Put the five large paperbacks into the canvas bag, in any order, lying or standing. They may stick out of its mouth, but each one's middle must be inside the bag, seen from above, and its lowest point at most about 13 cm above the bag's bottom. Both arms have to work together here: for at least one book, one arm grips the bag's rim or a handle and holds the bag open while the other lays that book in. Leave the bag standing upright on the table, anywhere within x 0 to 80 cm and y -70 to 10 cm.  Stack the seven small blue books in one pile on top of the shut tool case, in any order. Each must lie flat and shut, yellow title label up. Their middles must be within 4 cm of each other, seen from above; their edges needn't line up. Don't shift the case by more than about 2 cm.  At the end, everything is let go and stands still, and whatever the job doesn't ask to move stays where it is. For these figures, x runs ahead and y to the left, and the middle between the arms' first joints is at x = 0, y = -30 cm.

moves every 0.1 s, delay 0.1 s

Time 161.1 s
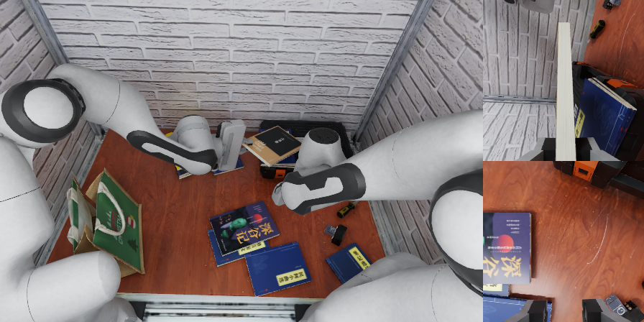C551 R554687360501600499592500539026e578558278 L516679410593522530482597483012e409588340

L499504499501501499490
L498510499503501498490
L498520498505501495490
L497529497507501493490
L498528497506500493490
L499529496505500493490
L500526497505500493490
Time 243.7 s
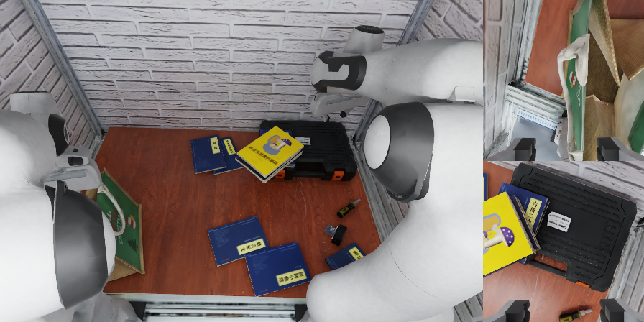C551 R583651417500600500594500534053e571562304 L390661335500589454592518534047e447563266

L502498509
L502498507
L502499505
L501500503
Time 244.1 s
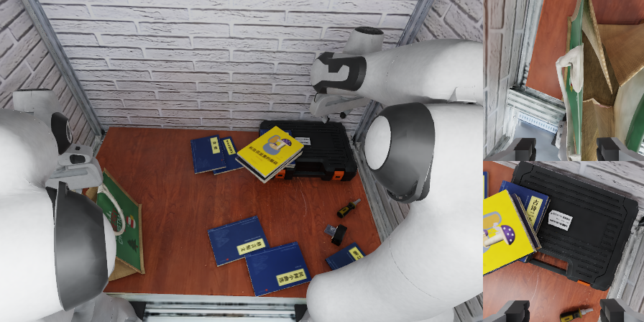C551 R582652417500600499594500534053e571562303 L390660337497589455593519533047e447563266

hold
hold
hold
hold
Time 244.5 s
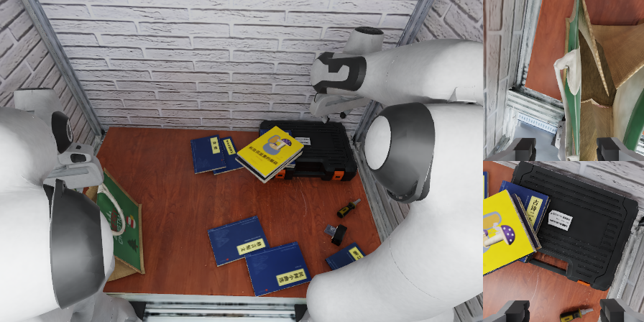C551 R582652417500600500594500534053e571562303 L391660337498589455593518532047e447563267

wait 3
L503504498499500501500
L506508497498501502500
L509517494498502504496
L510524491498502505500
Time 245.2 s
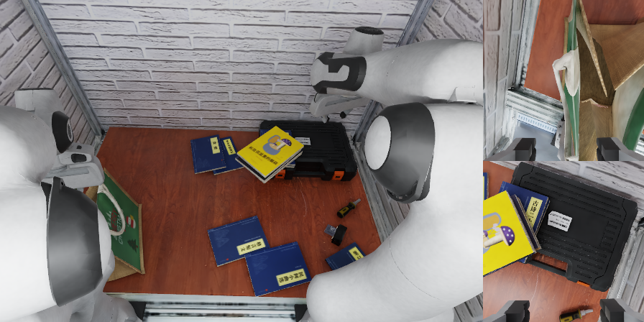C551 R583652417500600500594500534053e571562303 L391661338498589455593518532047e446563267

L509524491498501505500
L505523489499500504496
L502520489500499503500
L501519490500499503500
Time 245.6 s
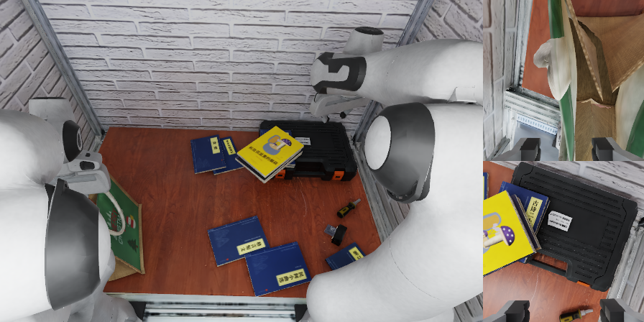C551 R583652417500600500594500534053e571562303 L393666336496588453594520529040e446562267

L501517491500498503509
L501516492500498503505
L501515492500499503500
L501515493500499503500
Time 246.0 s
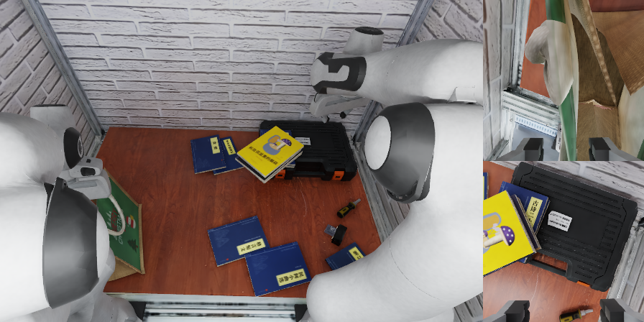C551 R583652417500600500594500534053e571562303 L393670334496588453594520529035e445562268

L501515492500499503500
L501512494500499503465
L501509495500499503465
L501507496500498503479
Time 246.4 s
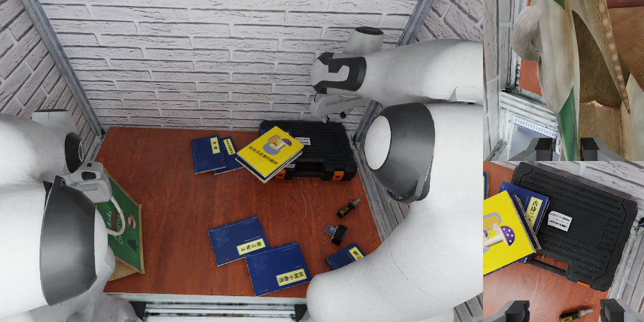C551 R583652417500600500594500534053e571562303 L393672333496588453594520529021e445562268

L501506497500498503493
L501506497500498503494
L501506497500498503494
L501506497500499503494
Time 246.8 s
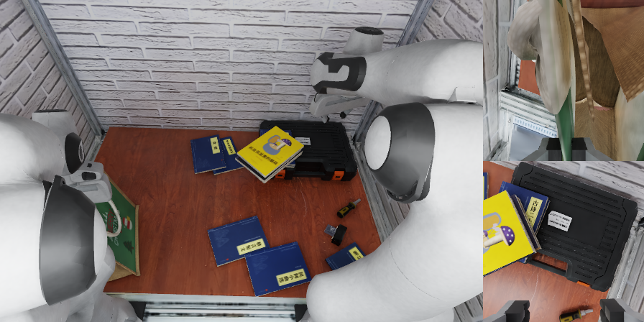C551 R583652417500600500594500534053e571562303 L393672333496588453594520529007e445562268

L501505497
L500504497
L500502497
L500501498
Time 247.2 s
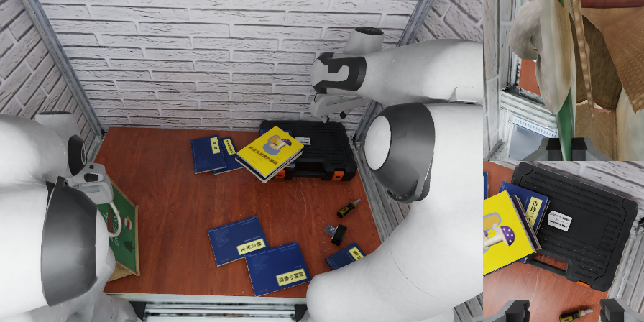C551 R583652417500600500594500534053e571562303 L393673332494588453593522530007e445562268

L500501498
L500501498
L500501498
L500501498
L504500500
L509499503
L517499508500501501494
L525499513
L526501514500502499494
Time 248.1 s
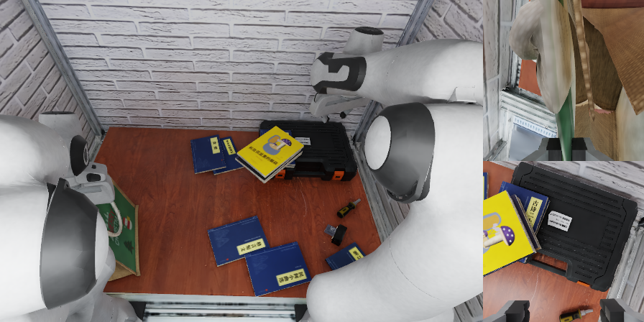C551 R583652417500600500594500534053e571562303 L395673333493588453593524530007e445562268

L526502515501502497494
L517504511501500494494
L508506507502498491495
L500505503503496488495
